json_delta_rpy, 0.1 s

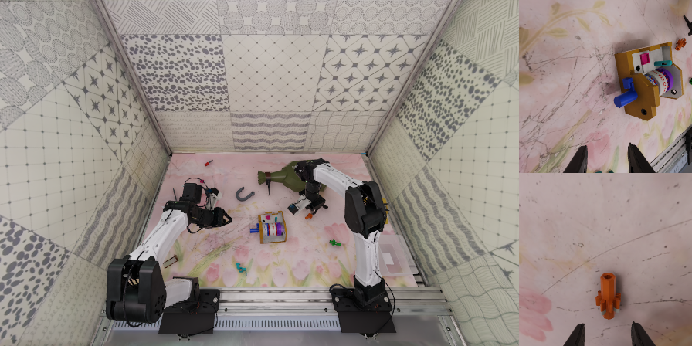R 339 -170 54, -17 -11 -98, 85 49 -20, 36. L 250 190 125, 24 -61 -76, -15 -79 59, 32. Camera -128 62 882, 63 0 -77, 0 -100 0

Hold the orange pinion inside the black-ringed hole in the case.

{"right": {"position": {"x": -0.1, "y": -0.5, "z": -6.0}, "rotation": {"roll": 0.1, "pitch": -0.1, "yaw": 0.5}, "grip": 0.38}, "left": {"grip": 0.36}}
